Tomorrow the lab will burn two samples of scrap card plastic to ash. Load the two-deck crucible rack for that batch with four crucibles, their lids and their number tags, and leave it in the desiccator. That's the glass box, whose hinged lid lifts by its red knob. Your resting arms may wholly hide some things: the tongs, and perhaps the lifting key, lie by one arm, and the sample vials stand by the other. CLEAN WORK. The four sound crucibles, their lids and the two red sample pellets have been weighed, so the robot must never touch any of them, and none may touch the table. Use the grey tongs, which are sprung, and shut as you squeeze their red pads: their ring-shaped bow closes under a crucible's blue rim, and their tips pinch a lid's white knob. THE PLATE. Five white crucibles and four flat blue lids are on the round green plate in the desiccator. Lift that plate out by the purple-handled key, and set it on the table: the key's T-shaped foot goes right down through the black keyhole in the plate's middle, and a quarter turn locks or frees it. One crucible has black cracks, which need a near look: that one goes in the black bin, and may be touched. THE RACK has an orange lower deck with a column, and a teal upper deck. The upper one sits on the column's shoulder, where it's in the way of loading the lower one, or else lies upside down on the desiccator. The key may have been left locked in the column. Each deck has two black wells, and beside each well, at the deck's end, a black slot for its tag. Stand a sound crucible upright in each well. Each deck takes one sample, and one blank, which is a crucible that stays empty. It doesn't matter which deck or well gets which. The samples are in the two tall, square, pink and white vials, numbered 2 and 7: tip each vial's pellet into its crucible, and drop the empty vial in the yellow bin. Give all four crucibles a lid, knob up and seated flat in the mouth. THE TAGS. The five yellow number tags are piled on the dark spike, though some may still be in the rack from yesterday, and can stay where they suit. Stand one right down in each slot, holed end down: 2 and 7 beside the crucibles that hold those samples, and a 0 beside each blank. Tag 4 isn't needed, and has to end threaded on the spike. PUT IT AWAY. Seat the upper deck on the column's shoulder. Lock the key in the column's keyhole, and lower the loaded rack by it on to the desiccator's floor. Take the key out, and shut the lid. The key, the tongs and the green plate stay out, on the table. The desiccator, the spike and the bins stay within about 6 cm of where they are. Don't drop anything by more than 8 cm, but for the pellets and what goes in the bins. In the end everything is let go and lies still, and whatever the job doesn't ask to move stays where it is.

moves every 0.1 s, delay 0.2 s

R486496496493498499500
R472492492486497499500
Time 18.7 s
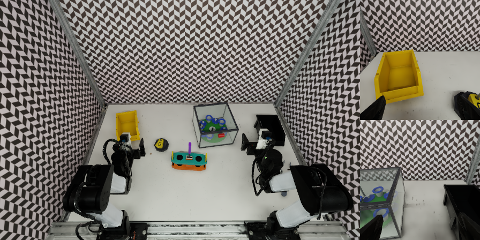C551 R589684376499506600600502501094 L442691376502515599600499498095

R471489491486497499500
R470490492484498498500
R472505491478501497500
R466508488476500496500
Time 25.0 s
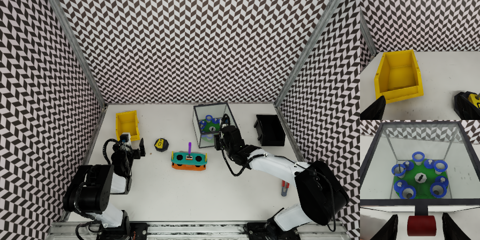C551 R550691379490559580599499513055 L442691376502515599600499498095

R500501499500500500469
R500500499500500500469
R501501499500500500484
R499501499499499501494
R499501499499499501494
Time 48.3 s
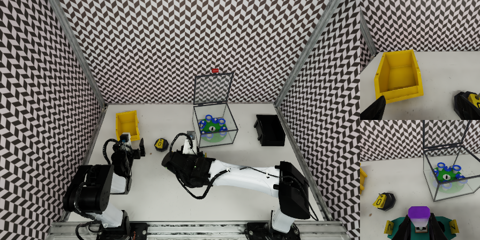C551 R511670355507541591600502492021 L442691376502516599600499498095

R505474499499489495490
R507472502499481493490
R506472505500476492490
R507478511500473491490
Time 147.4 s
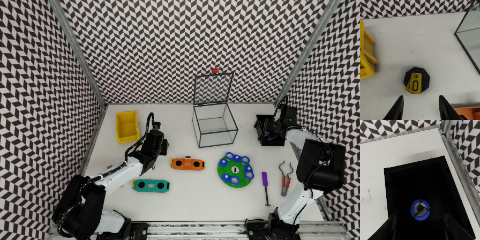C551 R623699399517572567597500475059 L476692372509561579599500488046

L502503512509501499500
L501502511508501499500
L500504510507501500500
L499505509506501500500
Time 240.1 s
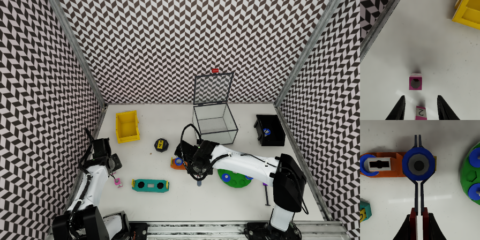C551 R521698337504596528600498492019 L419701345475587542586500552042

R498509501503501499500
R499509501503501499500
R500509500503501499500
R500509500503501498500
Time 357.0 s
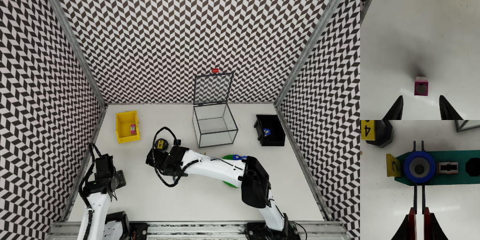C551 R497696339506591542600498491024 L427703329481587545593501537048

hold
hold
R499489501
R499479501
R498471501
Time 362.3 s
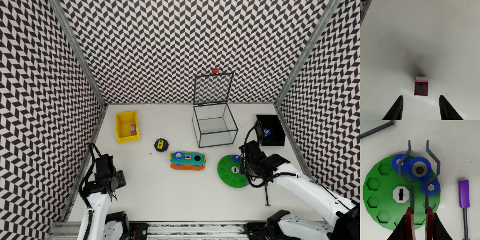C551 R577701339511591540597499474028 L427703329481587545593501537048

R499505501
R499503501
hold
hold
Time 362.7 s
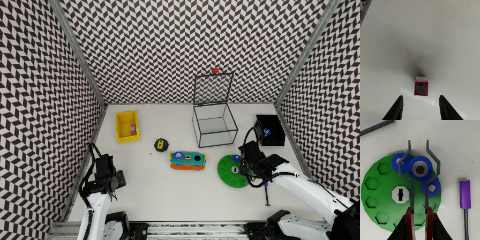C551 R577702339511591539597499475028 L427703329481587545593501537048

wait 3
R501503499
R502506498499500501500
R503507498
R501504499
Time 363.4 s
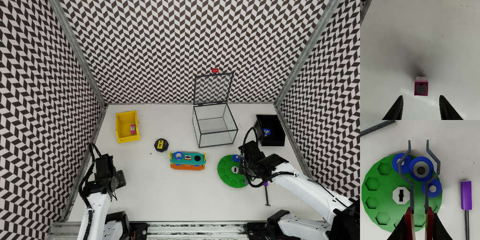C551 R577703339511591539597499476028 L427703329481587545593501537048

hold
R498498501
R499498501
hold
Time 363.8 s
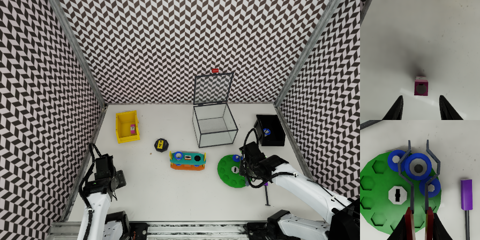C551 R578704339511592538597499475028 L427703329481587545593501537048

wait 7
R500502500
R500505500
R500506500
R500505499
R500503500
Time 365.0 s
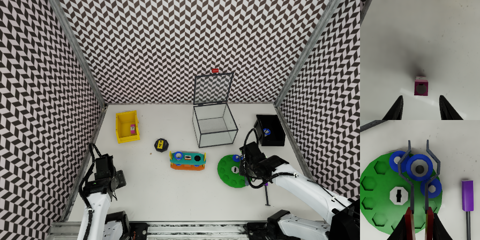C551 R578705339510591539597500476028 L427703329481587545593501537048

R500503500
R500503499
R501503499
R501503498
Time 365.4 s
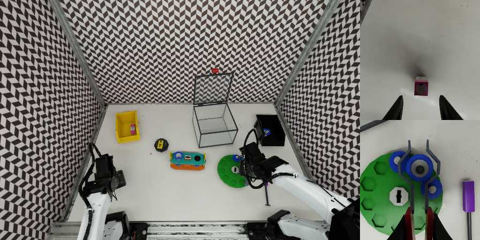C551 R577705339510591540597500476028 L427703329481587545593501537048

R501503499
R500502499
hold
hold
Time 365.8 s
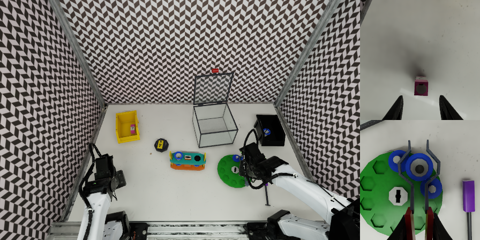C551 R578705339510591539597500476028 L427703329481587545593501537048

R500504500499501499500
R500507500
R500506500
R501506500
R501505501
R501504501
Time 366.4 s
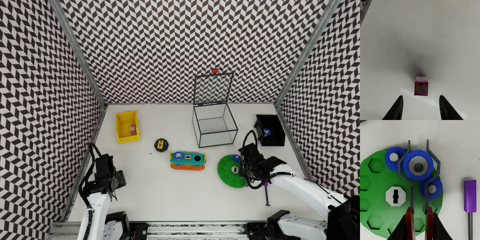C551 R578707339511592538597499476028 L427703329481587545593501537048

R501502502
R500500502
hold
hold
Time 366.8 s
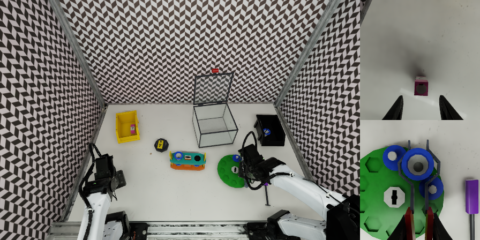C551 R578709338511592538597499476028 L427703329481587545593501537048

hold
hold
R501500501500501500488
R501500501500501500488
R501499501500500500493
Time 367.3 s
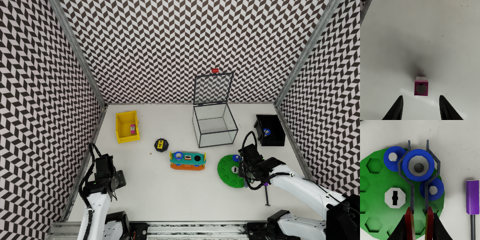C551 R578709339510592538597499476026 L427703329481587545593501537048

hold
hold
hold
R499487500
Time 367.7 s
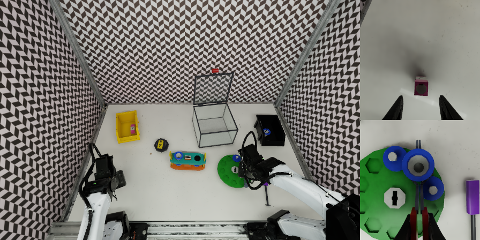C551 R578709339511592538597499475018 L427703329481587545593501537048

R499476500
R496452501
R493433502
R486424499501498500500
R481427491498497499500
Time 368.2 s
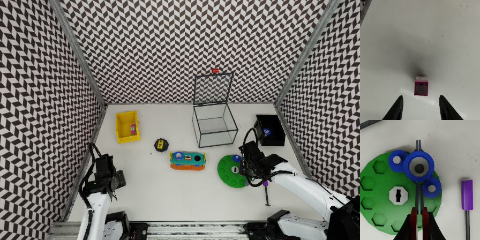C551 R577701340510592538597499475018 L427703329481587545593501537048

R471439485496497497500
R464450484494498496500
R463468485494499496500
R467480487495500496500
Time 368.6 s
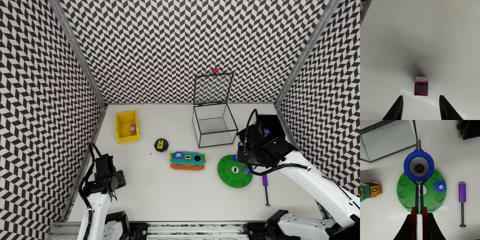C551 R566676342505590543598503481018 L427703329481587545593501537048

R470486489497501496500
R479489492498502497500
R475492495499501498500
R472496496
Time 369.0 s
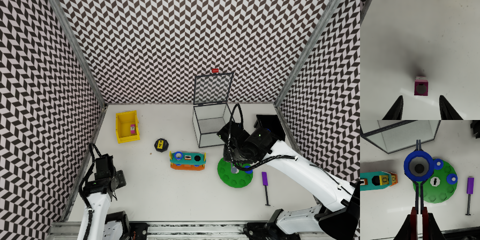C551 R552670339505592539599501486018 L427703329481587545593501537048

R462497496500499498500
R470498497
R472502498501500499500
R471505498502500499500
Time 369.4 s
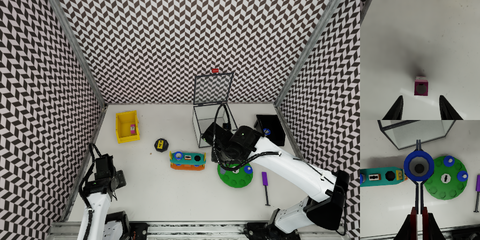C551 R541669338505592538599499488018 L427703329481587545593501537048

R463509498
R469508500502499499500
R473514502502499500500
R479516502
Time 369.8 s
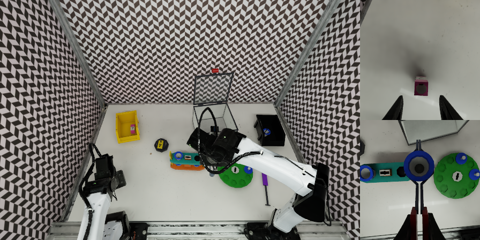C551 R531673337506592538599498490018 L427703329481587545593501537048

R478519502503499501500
R480522500
R486520500501498499500
R492518501
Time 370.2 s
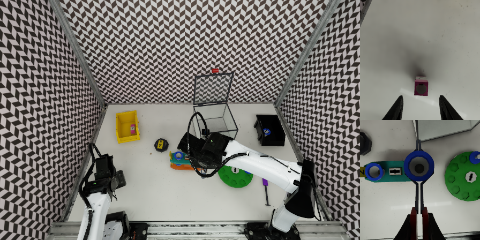C551 R523678338504592539600499491018 L427703329481587545593501537048

R497515501
R499515500
R499513499
R499511499
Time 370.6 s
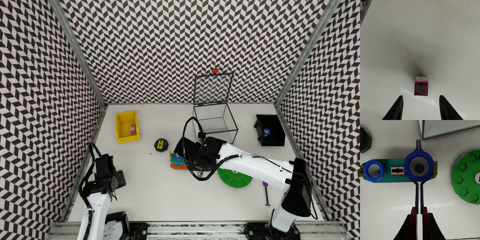C551 R521683338503592539600500492018 L427703329481587545593501537048

R499511499
R500512499
R501510499
R501507499
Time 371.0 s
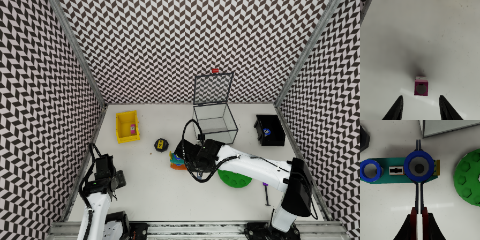C551 R521686338503592539600500492018 L427703329481587545593501537048

R500504499
R501503499
R501503498
R502503498
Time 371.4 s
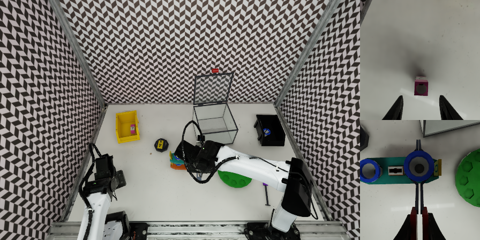C551 R520688338503592539600501492018 L427703329481587545593501537048

R502503498
R502503499
R502502500
hold
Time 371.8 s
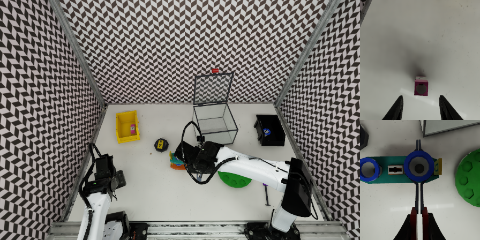C551 R520688338503592540600500492018 L427703329481587545593501537048

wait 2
R500503499
R499505499
R497508500
R496506500
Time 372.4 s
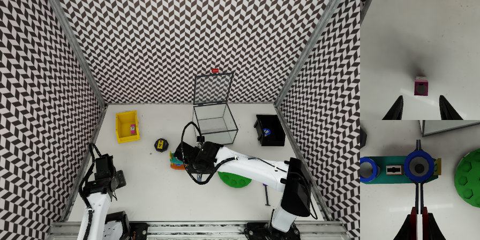C551 R521689338504592540600499492018 L427703329481587545593501537048

R496504501
R496501501
R496499501
R497499501
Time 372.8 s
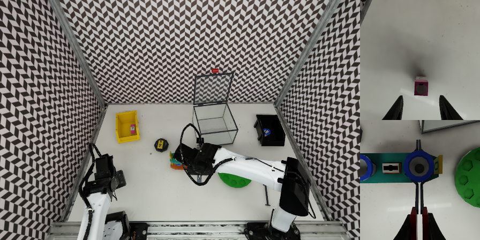C551 R521691337506592539600497493018 L427703329481587545593501537048

R497499501
R497499501
R498499501
hold
